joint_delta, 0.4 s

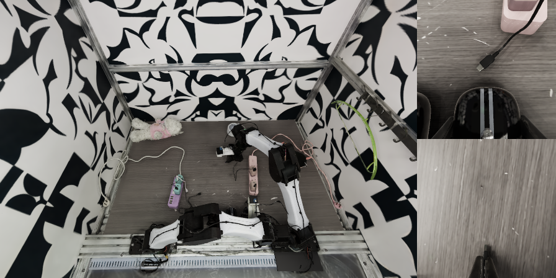R joints 24 136 110 -58 -24 -75, 417 -55 21, -8 41 -91, 99 16 -1, 4. L joints -88 132 97 -52 -38 -87, 112 -128 22, 61 0 -79, -1 -100 -1, 57. Camera -121 67 901, 62 -1 -78, -1 -100 0

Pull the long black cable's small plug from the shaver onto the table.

R498500501500495498524 L500500500500501500517
